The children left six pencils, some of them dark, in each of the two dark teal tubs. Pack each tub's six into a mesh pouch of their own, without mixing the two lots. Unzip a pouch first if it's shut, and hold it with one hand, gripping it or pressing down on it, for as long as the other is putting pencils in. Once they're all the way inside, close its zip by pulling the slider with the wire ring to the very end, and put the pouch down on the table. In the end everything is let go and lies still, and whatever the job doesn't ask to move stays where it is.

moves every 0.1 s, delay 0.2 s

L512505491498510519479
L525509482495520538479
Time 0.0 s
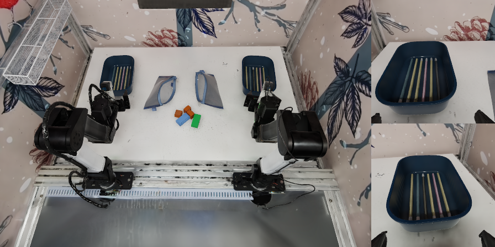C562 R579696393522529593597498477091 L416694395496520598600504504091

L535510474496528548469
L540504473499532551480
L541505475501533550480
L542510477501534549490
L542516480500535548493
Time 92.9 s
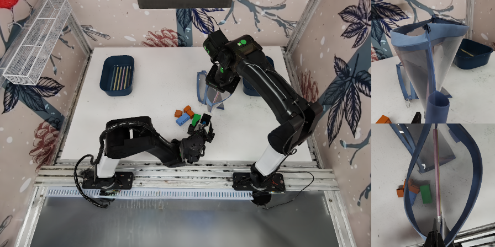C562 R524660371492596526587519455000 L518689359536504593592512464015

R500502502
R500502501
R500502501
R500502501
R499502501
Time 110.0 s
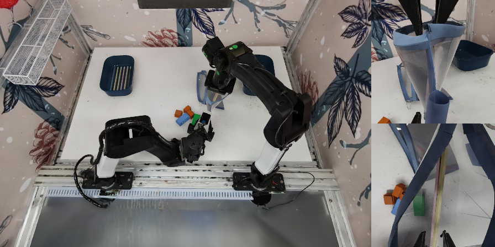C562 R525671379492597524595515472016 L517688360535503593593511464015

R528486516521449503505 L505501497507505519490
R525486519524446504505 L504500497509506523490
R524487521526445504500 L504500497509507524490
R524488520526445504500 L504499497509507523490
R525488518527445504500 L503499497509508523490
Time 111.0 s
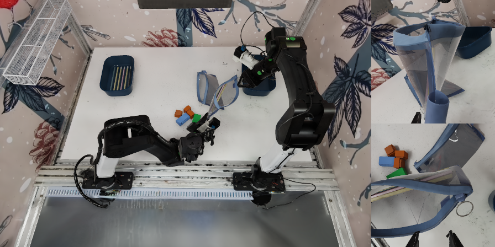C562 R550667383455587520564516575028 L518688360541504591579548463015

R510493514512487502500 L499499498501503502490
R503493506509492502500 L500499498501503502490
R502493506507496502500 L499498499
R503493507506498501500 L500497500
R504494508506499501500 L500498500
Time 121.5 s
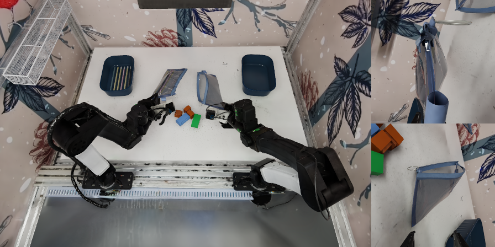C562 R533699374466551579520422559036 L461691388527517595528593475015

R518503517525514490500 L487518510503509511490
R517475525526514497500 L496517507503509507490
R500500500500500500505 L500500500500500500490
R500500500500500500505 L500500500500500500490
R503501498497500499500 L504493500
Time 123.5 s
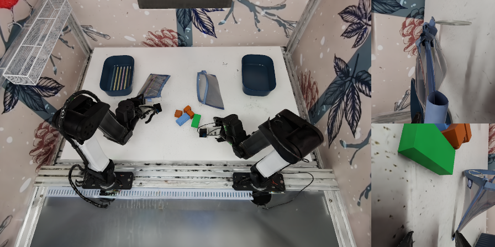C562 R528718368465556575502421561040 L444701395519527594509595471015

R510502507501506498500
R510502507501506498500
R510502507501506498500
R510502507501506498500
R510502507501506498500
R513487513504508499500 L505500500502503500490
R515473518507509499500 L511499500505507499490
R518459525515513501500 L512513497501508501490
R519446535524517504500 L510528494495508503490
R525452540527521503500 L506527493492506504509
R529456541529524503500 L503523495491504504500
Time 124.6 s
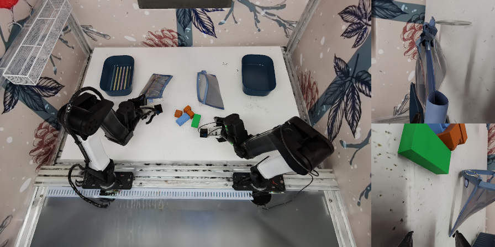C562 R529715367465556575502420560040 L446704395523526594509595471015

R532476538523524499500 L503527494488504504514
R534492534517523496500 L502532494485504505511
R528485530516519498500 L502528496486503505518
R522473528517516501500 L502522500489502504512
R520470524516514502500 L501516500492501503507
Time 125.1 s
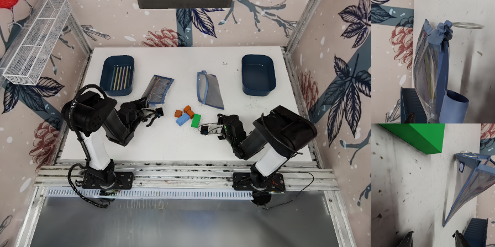C562 R534718372477551583504415553040 L447709394526532591506593465029

R518471523515513502500 L500512499494501502500
R517472522514513502500 L496516483490500501500
R517473521513512502500 L493520468487500500500
R514474519513511502500 L487520453481498494500
R509476516512508502500 L484517446477495489500
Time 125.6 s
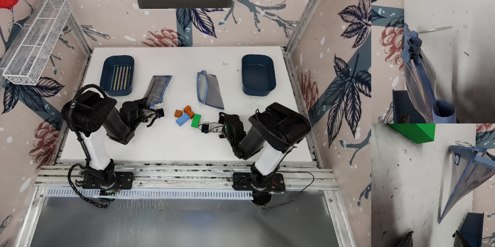C562 R536717374481548586506413550040 L447712393526538589505591459037

R504479512510506503500 L480495460481491480500
R502483509507504503500 L477480472485488475500
R500488506505502503500 L473469485491487476500
R499493503503501502500 L474469490494489480500
R499496501 L485493491491494488500
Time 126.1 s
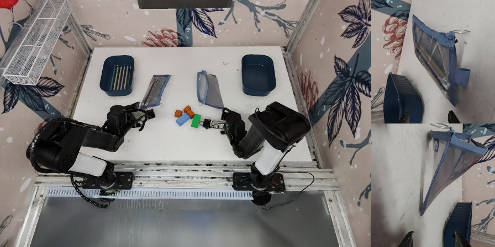C562 R539712378488540591509409542040 L440700382527538588529585455037

L493509493489498494500
L499519494489500498500
R499501499 L499517495491500500500
R499502499 L498512497493500500500
R499501499 L498511497494500501500
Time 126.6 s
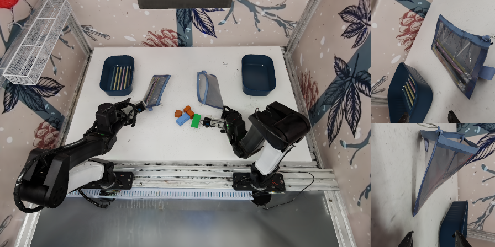C562 R539710379489538592511408539040 L435693380526535590544579457037

R499502499 L499509498495500501500
R499501499 L499505500497500501500
hold
L500498501
L500498501
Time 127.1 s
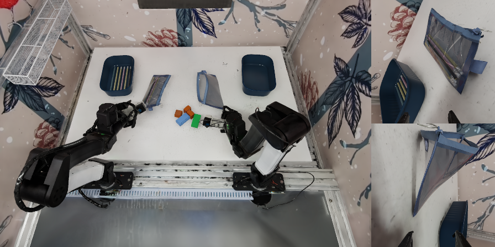C562 R539710379489538592511408539040 L435696379526541588544576452037

L500498500
L500498501
L500498500
L500498500
L500498501
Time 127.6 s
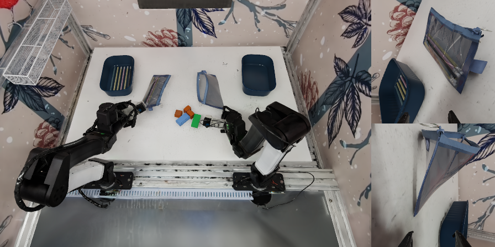C562 R539710379489538592510409539040 L435696379526541588544576452037

L500498500
L500498500
R491509511500498501500 L500498500
R482517521499495501500
R480520529499495501500
R484513530501497501500
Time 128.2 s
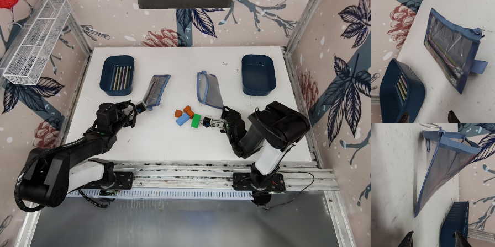C562 R538712380488539591510409541040 L435696379526541588544576452037

R490502528503498502500
R493500527504499501500
R497501517
R498503508
R499503501
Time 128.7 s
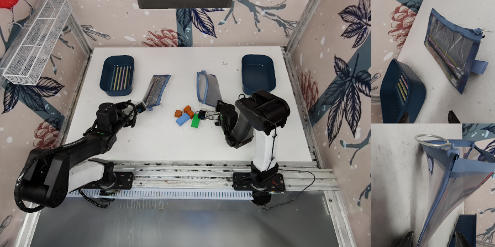C562 R534716392486539591512410541040 L435696379526540588543576452037

R499502500
R500502500
R500502500
R500502500
hold
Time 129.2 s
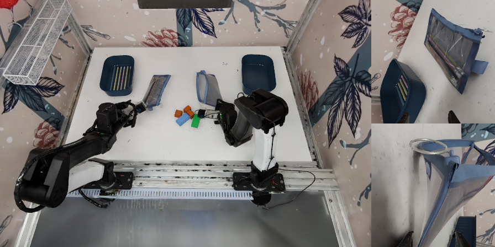C562 R533717393486539591512409540040 L435696379526540588543576452037

hold
hold
hold
hold
R501502499
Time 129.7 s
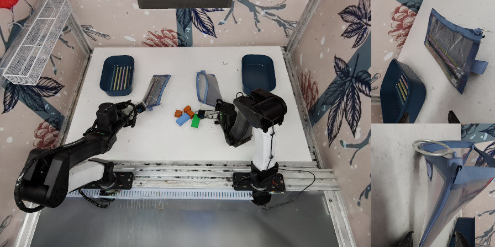C562 R533717393485538591510409540040 L435696379526540588543576452037

R503502499499501501500
R505501499499502503500
R504496499500503506487
R503492499500503510487
R501490498500504512480
R501488498500504513486
R500485498500504513478 L495502509488492490500
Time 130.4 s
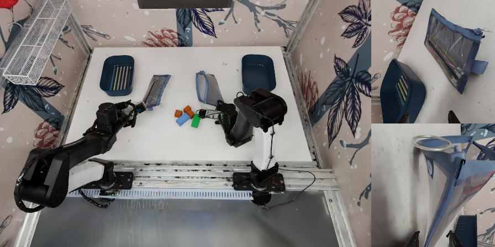C562 R535717393486538591514409540025 L435696379526540588543576452037

R502488496498504511483 L490504517477485481500
R503484497497506513484 L485499531472479476493
R505482497497508514484 L484502535469477475493
R498469497500509520484 L485513533467477475495
R492460496502509524490 L486521530466477476500
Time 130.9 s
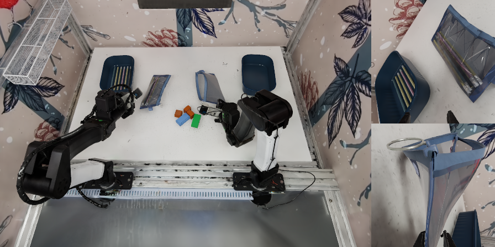C562 R534712393485535593528412538016 L432690389520548585560563450033

R476456491503505529490 L485526529466476476500
R461457487503501531490 L485527528466475476500
R451466485500498532490 L485526529467474476492
R447471485499498532490 L486526528467473477492
R445475485497498532490 L487527526467472477490
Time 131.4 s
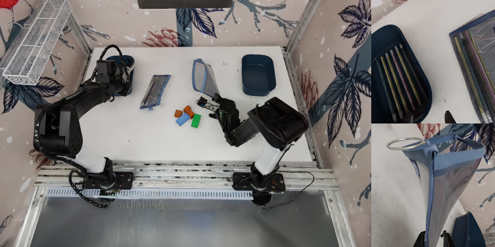C562 R525698391479525595553422532016 L427691409512570570586527458029

R444479485495498532490 L487528523466471477494
R444487485493498530490 L486523534473473479491
R444494484491498529490 L484517546480476481494
R444498483490499528490 L488522532484482486495
R443498483490499529490 L492531514485488490500
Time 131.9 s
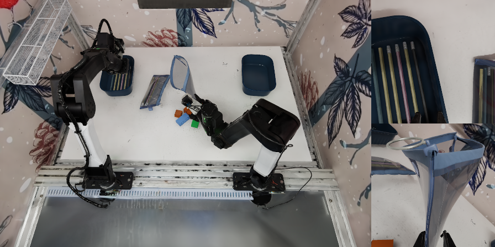C562 R501691384463518591574445540016 L421692431511584554599497485014

R443498484490499528490 L498533491485493493500
R443498484490499527490 L501527486488496495500
R449496485492499523490 L501519487491498496500
R455495486494499519490 L501514489493499497500
R473494491496500513490 L501515490493499497500
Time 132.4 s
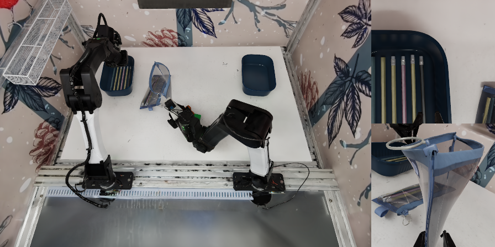C562 R476694378453517587582472550016 L419696441511587549599488499011

R487493496498502509490 L500515489493499497500
R496492499499503507490 L500514491493499498500
R497491500500502505490 L500512493495500499500
R496491499500502505490 L500510495496500499500
R496491499500501505490 L500504498
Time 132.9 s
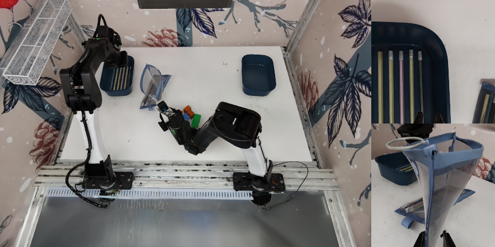C562 R468695375450515585584483552016 L419698439512588545599486500011

R496492498500501504490
R498495498
R499497499
hold
hold
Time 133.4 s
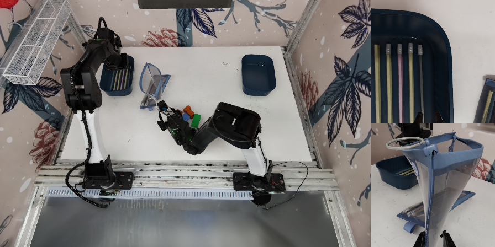C562 R467693375451513586585486551016 L419700438513590543599485501011

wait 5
L499514500498500501500
L499529498495500502500
L499540498493499501500
L499545498493499501500
L498538499494499502500
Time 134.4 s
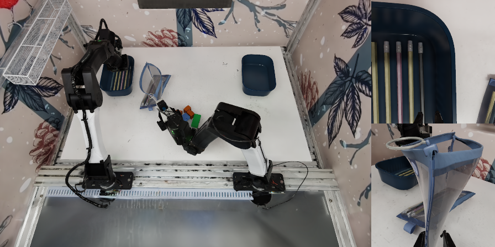C562 R467693375451513586585486550016 L419704437513591540599485501011

L498529500496500502500
L498521500497500502500
L498515502
L498507503
L498502504
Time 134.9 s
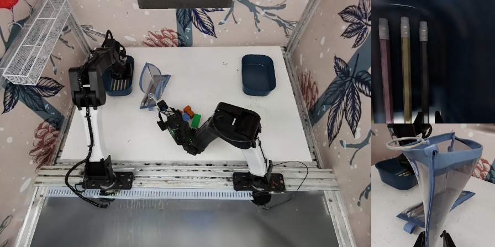C562 R467693375451513586585486550016 L419718436513594531599485502011

L498500503
L498500503
L498501502
L498501502
L498501502
hold
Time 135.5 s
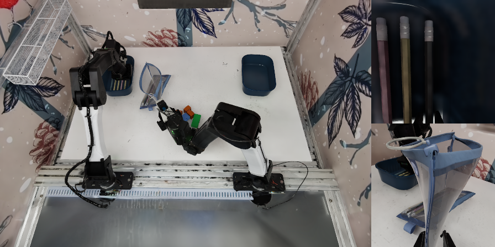C562 R467693375451513586585486550016 L419719436513594531599486502011

hold
hold
hold
hold
hold
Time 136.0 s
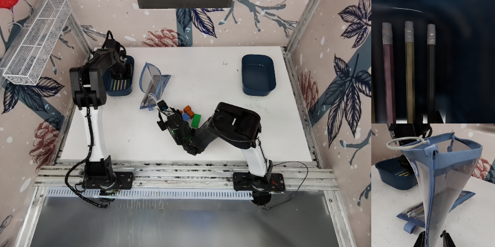C562 R467693375451513586585486550016 L418719437511594532599487503011

hold
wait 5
R500500500501498500490 L501499499499500500490
R500500500501495501490 L501499499499500500490
R501500501501496501490 L501480488494500499494
R502500501501497501490 L500461476488499499494
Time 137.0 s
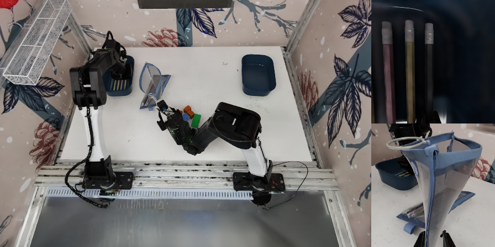C562 R467693375451513586585486551016 L418719437511594532599487503007

R504500502 L499432492497496499494
R505501502 L499413509506493499494
R506501503 L504411492509489499494
R506501502 L509415470508486499494
R504501501 L513423446504484499494
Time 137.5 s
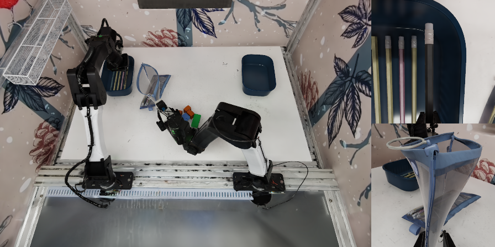C562 R465692374447512584583487554016 L418700439511593534599487505007

L516417445508483499494
L518414451511481499494
L517419452512480499494
L532435456510483499494
L546451456508487498494
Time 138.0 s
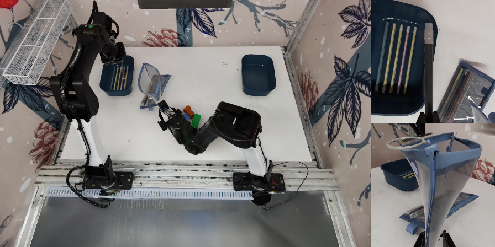C562 R467693375447512584583487554016 L424671423505589544597484520007

L558479463502493498494
L561501468498497498494
L549512477495498500494
L538514482495499501494
L518508490498497501494
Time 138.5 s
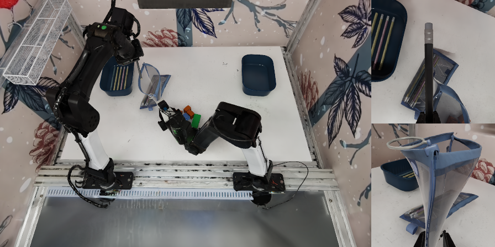C562 R467693375447512584583487554016 L448659409505586550595481523007

L504505496499496501494
L494501498500495501494
L493500499500496501494
L494500498
L494500498
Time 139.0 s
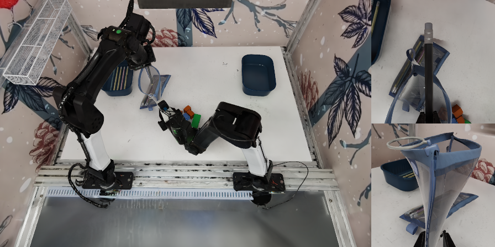C562 R467693375447512584583487554016 L457661405506588548596482522007

L495500498
L496500498
L497499498
L498499498
L498498499
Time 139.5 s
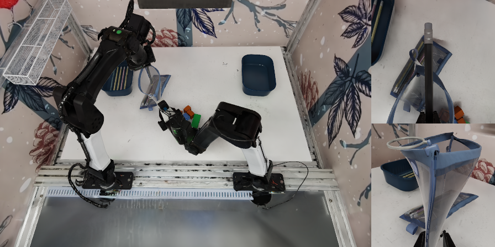C562 R467693375447512584583487554016 L456662405504588547595483525007

L499498499
L500496499
L500496499
L500496499
L500497499
L500497499
L501497500
L501497500
